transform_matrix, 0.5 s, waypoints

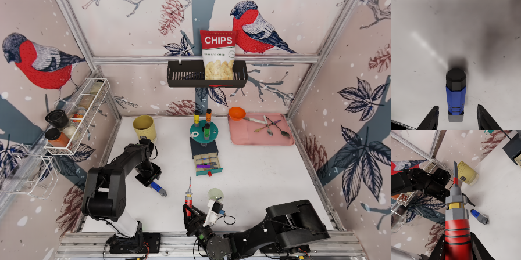R 91 87 170, 83 56 -2, 31 -48 -82, 26. L 248 261 50, -10 -14 -99, 79 -61 0, 43. Camera -131 57 885, 65 0 -76, 0 -100 0
right matrix: 0.468 0.305 0.830 0.091 -0.674 -0.484 0.558 0.087 0.572 -0.820 -0.021 0.170; gripper: 0.026
left matrix: 0.606 0.789 -0.100 0.248 0.778 -0.614 -0.137 0.261 -0.170 0.005 -0.985 0.050; gripper: 0.043

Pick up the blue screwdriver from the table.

right matrix: 0.468 0.305 0.830 0.091 -0.673 -0.485 0.558 0.087 0.573 -0.819 -0.022 0.170; gripper: 0.000
left matrix: 0.604 0.790 -0.104 0.246 0.778 -0.613 -0.138 0.261 -0.173 0.002 -0.985 0.035
